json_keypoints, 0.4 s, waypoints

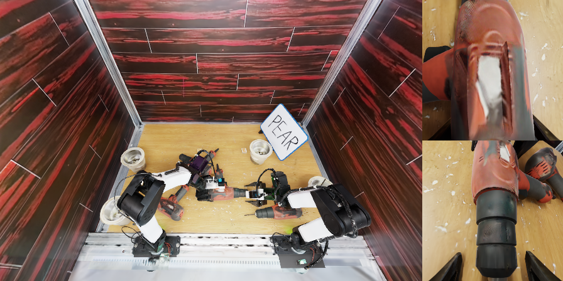R 225 -115 29, 25 81 -53, 91 0 42, 70. L 224 66 35, -7 -51 -86, -100 4 6, 69. Camera -134 62 897, 63 0 -78, 0 -100 -1
{"right": {"points": [195.2, -212.4, 92.4, 184.2, -115.0, 10.0, 265.3, -114.9, 47.9]}, "left": {"points": [233.0, 127.4, 137.9, 180.1, 68.1, 37.7, 268.6, 64.4, 32.4]}}

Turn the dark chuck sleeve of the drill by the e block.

{"right": {"points": [194.8, -210.3, 99.7, 184.2, -114.4, 15.3, 265.8, -114.0, 53.6]}, "left": {"points": [233.0, 127.4, 138.0, 200.5, 67.3, 36.5, 248.2, 65.3, 33.6]}}
